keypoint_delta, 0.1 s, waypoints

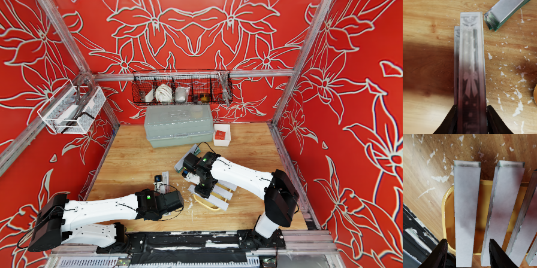R 1 733 310, -2 100 4, 47 -3 88, 48. L -190 764 290, -6 82 57, 99 -3 15, 32. Camera 859, -2 74 67, 100 3 0

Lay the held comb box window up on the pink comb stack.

R502518498506499485512502492 L494511499481497506495493506
